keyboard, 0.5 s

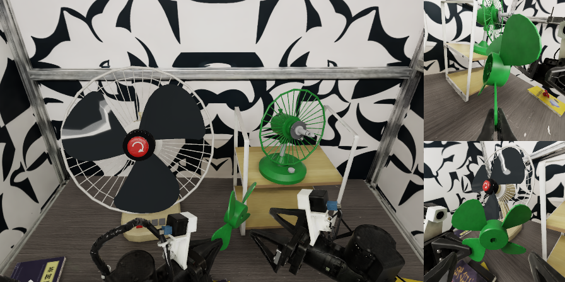R 110 432 389, -80 -6 59, 57 21 79, 87. L 8 475 376, 73 0 69, 67 -23 -71, 2. Camera 671, 0 52 85, 100 0 0

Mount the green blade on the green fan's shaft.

R> d1 w1 L> d1 r1 x2
